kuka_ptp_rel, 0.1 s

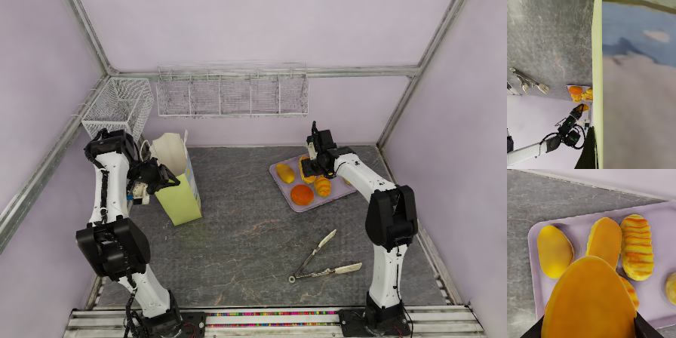R joints 15 119 100 -40 3 2, 511 -180 118, 52 8 -85, 19 -98 3, 59. L joints 16 103 107 -87 39 -103, 359 301 245, 26 -58 -77, 90 44 -3, 2. Camera -121 57 881, 64 -1 -77, -2 -100 0

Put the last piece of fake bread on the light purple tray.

R: PTP_REL {A1 -0.88, A2 0.71, A3 1.04, A4 -0.34, A5 -0.05, A6 -0.14}
R: GRIP(35.9)
L: GRIP(0.0)
